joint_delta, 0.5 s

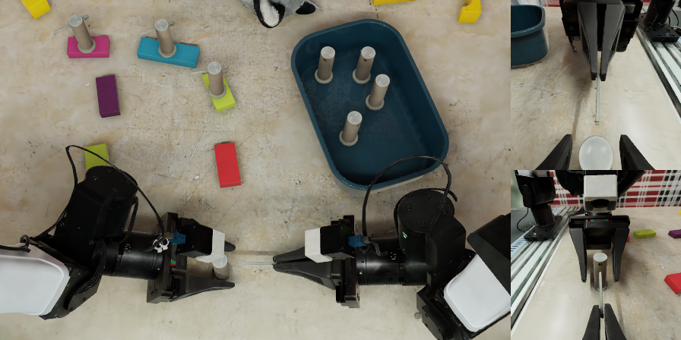R joints 31 107 11 72 -55 -20, 179 -33 61, 3 98 -21, 100 -3 0, 3. L joints -30 95 18 32 52 38, 182 44 36, -2 -90 -43, -100 2 1, 43. Camera -2 0 853, 36 0 -93, 0 -100 0

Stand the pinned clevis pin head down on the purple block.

R501479503479501502497 L501500500500500501457
